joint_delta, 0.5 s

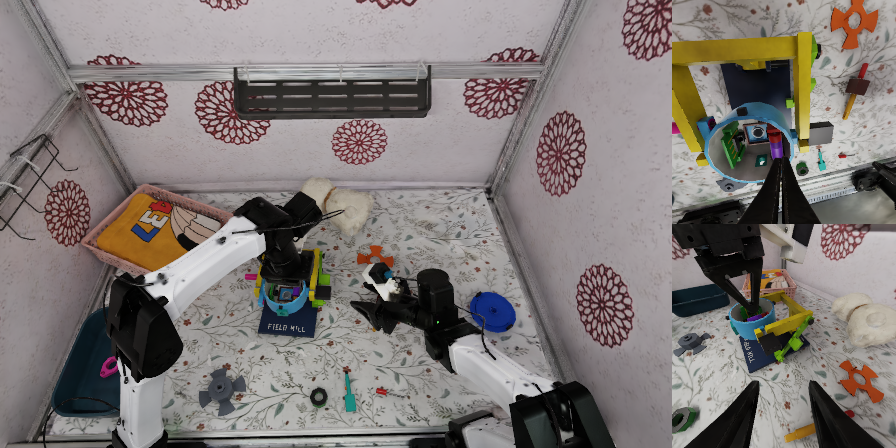R joints 16 68 25 15 -37 -17, 288 -119 155, 53 76 -38, 83 -56 1, 50. L joints -40 116 111 -76 2 -31, 318 28 169, 11 -13 -99, -17 -98 11, 0. Camera -136 -55 900, 65 -1 -76, -2 -100 0

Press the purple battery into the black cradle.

R500500500500500500501 L500520510494483509500
